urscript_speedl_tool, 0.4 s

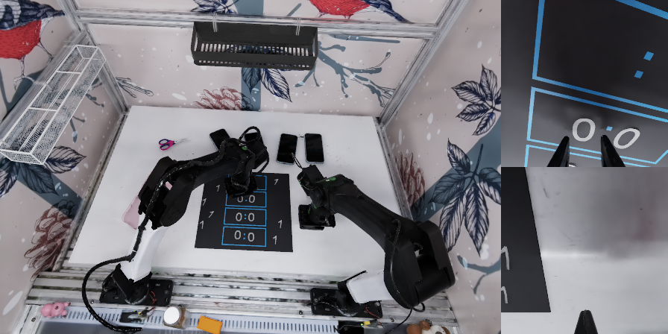R 209 806 310, 0 100 -1, 100 0 -3, 0. L -17 845 437, -1 100 -1, 97 1 26, 26. Camera 872, 2 83 55, 100 -2 0

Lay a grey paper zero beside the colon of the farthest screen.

speedl(in_tool([0.000, 0.000, 0.000, 0.00, 0.00, 0.00]), a=5) # right
rq_move(255) # right
speedl(in_tool([-0.009, -0.211, -0.028, 0.00, 0.00, 0.44]), a=5) # left
rq_move(150) # left
